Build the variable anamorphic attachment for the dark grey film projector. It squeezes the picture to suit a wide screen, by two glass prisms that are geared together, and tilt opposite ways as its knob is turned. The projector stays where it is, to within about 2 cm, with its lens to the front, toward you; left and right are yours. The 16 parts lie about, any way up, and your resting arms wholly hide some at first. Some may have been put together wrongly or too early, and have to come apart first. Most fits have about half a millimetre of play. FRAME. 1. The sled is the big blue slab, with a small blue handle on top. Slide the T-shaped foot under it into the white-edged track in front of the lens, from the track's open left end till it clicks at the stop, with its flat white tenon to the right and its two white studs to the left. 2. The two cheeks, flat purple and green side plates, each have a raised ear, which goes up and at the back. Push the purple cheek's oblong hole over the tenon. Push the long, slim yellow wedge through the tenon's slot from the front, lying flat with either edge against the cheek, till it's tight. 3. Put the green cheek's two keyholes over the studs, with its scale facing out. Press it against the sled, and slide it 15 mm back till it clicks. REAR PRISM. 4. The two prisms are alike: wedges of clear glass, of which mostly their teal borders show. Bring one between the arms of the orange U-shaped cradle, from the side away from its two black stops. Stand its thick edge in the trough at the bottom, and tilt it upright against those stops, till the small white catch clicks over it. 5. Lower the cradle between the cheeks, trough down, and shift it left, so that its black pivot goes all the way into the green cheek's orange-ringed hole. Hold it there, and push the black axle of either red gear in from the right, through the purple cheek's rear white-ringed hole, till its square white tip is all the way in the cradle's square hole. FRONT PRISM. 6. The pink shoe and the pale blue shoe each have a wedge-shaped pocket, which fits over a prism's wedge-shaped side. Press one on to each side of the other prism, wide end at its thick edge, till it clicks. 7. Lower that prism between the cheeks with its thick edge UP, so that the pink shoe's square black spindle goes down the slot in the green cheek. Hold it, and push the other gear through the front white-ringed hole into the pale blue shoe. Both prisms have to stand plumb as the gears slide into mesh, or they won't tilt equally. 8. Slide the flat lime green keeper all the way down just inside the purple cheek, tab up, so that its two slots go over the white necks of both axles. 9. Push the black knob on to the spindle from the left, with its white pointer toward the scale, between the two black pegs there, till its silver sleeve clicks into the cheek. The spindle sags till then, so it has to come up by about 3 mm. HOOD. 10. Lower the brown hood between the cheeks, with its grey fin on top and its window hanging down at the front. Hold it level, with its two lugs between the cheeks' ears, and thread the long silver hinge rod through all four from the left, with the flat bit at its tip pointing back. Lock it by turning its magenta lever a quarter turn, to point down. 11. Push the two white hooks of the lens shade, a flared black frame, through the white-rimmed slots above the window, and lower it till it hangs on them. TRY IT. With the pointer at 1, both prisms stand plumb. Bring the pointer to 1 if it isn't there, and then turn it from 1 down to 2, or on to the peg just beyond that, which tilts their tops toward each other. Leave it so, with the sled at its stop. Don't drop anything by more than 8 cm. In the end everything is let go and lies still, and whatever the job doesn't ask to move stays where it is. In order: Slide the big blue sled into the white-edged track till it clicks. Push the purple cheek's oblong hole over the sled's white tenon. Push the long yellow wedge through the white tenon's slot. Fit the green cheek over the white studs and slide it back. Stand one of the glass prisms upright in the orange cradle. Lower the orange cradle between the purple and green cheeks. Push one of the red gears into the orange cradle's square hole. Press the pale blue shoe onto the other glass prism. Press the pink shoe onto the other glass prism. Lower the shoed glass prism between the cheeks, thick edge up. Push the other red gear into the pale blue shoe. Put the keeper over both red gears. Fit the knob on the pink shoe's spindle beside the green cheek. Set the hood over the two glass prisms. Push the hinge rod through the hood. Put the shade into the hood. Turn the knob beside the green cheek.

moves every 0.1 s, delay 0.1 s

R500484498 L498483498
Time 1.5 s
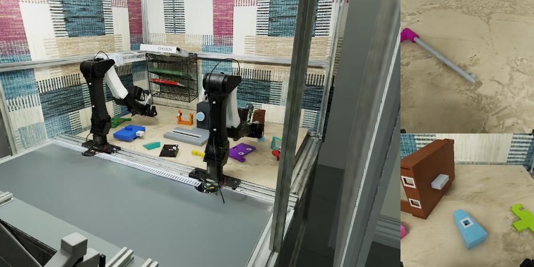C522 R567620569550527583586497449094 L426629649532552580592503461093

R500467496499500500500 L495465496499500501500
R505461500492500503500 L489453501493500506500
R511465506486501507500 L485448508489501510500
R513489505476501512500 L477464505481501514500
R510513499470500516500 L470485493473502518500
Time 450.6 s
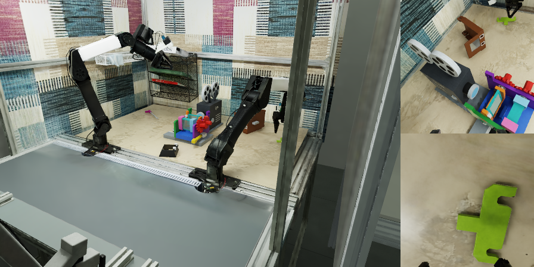C522 R605630577496599515600503502055 L469553597584551518507523403041

R516508489492510497500 L500481498516511491500
R504506490494507500500 L500481498516511491500
R499504494496504500500 L500483498516511492500
R499503496497503500500 L503488498512509493500
R499503497498502500500 L504490498511509494500
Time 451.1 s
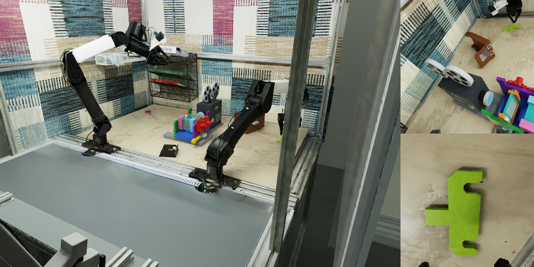C522 R611632574501600509600500493055 L464546597589542520502540408041

R499503498 L505492498509508494500
R499503498 L504492499509508495500
R498503499 L504491498509507495500
R498503499 L504491498509507494500
R499502499 L504490498509507494500
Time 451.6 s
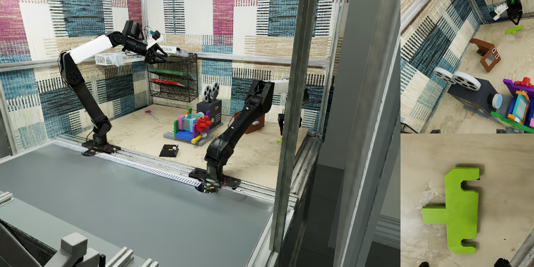C522 R611632574502600508600499491055 L463543596591537520499549413041

L505493499507506495500
L507495499505506496500
L508498499503505496500
L508499500502505497500
L508499500502504497500
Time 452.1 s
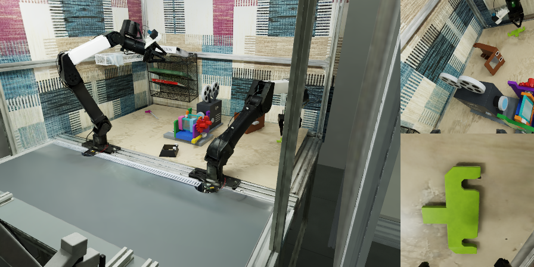C522 R611632574501600508600499491055 L461541596592534520498554416041

L508499500502504497500
L508500500501503497500
L506500501501503498500
L504500501
L503500501
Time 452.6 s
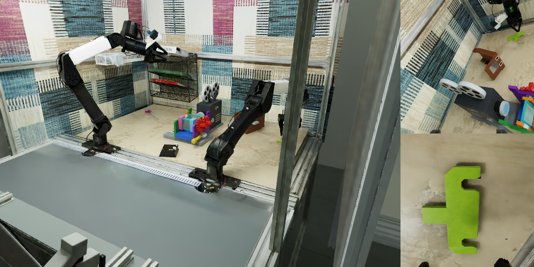C522 R611632574501600508600499491055 L463540596593531517497556417041

L502501501
L501502501
L500502501
hold
hold
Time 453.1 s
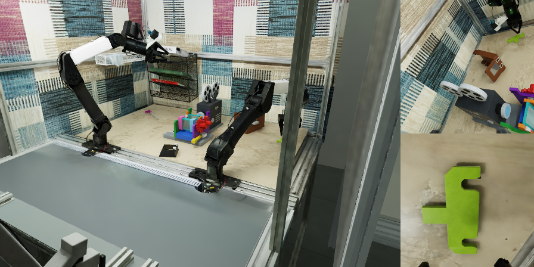C522 R611632574501600508600499491055 L464540596594531516496556417041

hold
R499509501
R498516502
R499519504
R503510507503500497500
R506504510504500495500
R506501510504500495500
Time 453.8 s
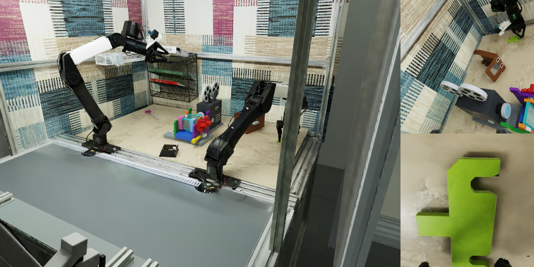C522 R609641572497600504600503491055 L464540596594531517496556417041

R506496510504500495500
R505495509504500496500
R504496508503500496500
R503498507503500497500
R502500507503500497500
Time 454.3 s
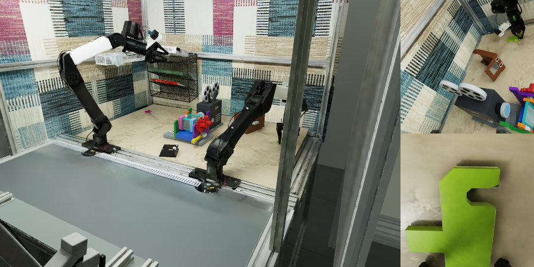C522 R609643573499600505600502491055 L464541596594531516496556417041

R501499506502500498500
R501499506
R501499506
R502499506
R502499506
R501499506
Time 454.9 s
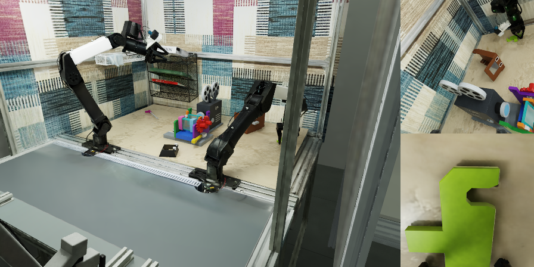C522 R609644573499600506600501491055 L464541596594531516496556417041

R501499504501500498462
R500499501501500499462
R500499499500501500480
R500499498500501500487
R500499498500501500487
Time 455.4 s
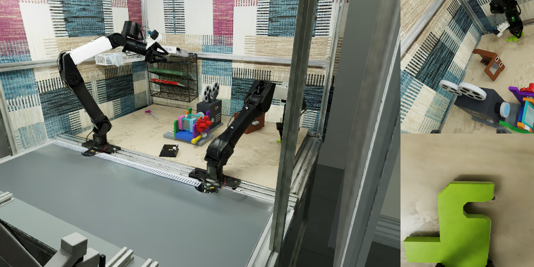C522 R610644575501600508600499491031 L464541596594531516496556417041

R500499498500500500487
R500499498
hold
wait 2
R498484502 L513505499
R497470504501500500490 L527510499
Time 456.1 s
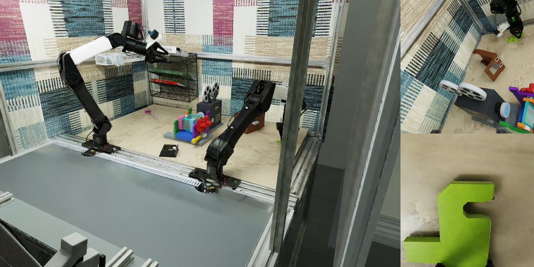C522 R610644575501600508600499491031 L464541596594531517496556417041

R497465504 L529510500
R491462514505500501490 L532513501
R480466519506499503490 L530513502
R471465525507499504490 L532513500
R476470522507499503490 L524510500
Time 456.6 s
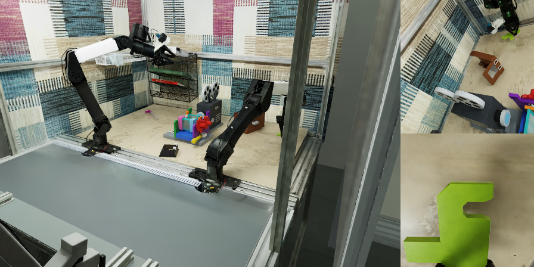C522 R608635577501599510600500491031 L474544595593532515494556418041

R476465524509499502490 L514506502499498498500
R476460525511500502490 L506503502499498498500
R473453529513500502490 L504501501
R479457524512500501490 L504503500
R476456525512500501490 L504504500
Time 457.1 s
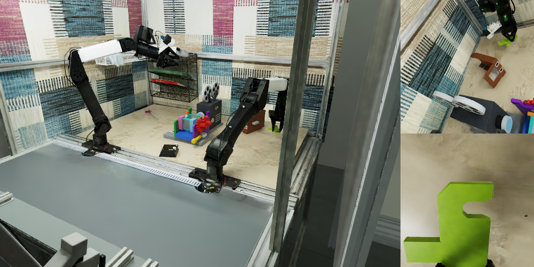C522 R598630585495599516600506492031 L478546596593532516495556418041

R474456525512500502490 L503503499
R469454527513500503490 L502501499
R476459522512499502490
R473458522512499503490
R472456522512499503490
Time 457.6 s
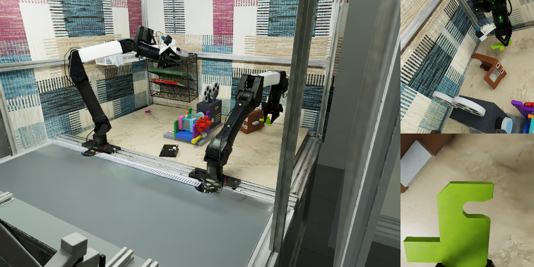C522 R589622593491597524599510494031 L478546596594531517497556417041

R467455524513499504490
R473459520512499503490
R470457519512498503490
R469457518512498504490
R464456519513498506490
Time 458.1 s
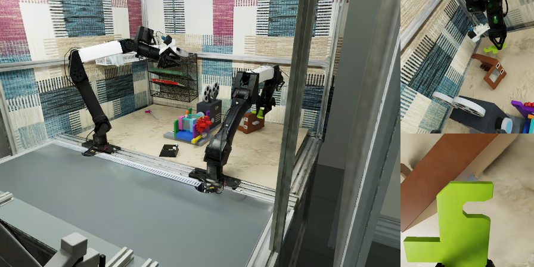C522 R579614599486594532599516497031 L478546596594531517497556417041

R470462516511498505490
R468460515511498505490
R466460514511498506490
R461457515512498507490
R468462512511498505490
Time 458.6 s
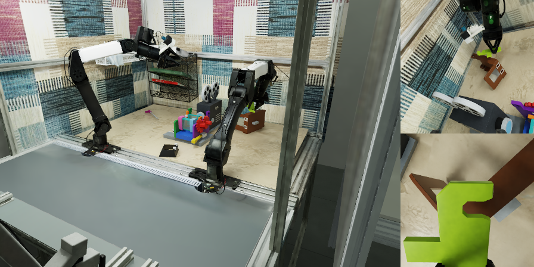C522 R568606604479590538597523500031 L478546596594531517497556417041

R467461511511497506490
R466461512511497506490
R461460513512497508490
R468464511511497506490
R466460509512496506490
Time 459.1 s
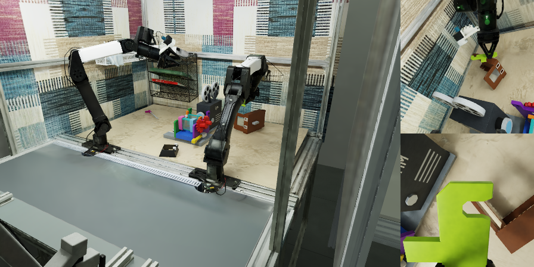C522 R555599607471586542595530504032 L478546596594531517497556417041

R466459509512496507490
R460458509512496508490
R467464508511496506490
R465463506511496507490
R464461504511496508490
